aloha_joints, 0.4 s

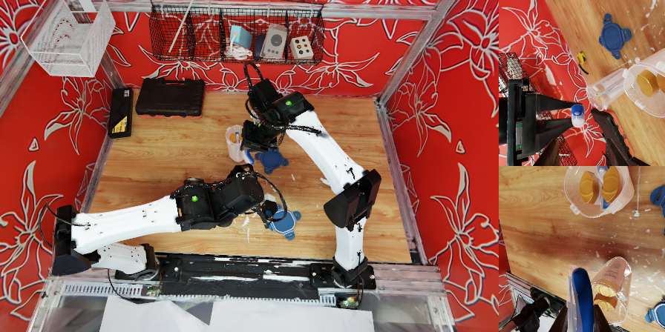R joints 38 115 123 -78 -20 40, 324 9 227, 7 47 -88, 3 -88 -47, 23. L joints -72 78 70 -38 -44 74, 224 8 256, 82 -24 -51, -37 45 -81, 38. Camera -112 -10 908, 48 1 -88, 4 -100 1
[-1.263, 1.368, 1.226, -0.663, -0.774, 1.286, 0.41, 0.660, 2.010, 2.145, -1.357, -0.342, 0.697, 0.24]

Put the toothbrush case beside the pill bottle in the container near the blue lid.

[-1.227, 1.354, 1.206, -0.609, -0.744, 1.321, 0.41, 0.674, 2.039, 2.220, -1.400, -0.353, 0.764, 0.00]
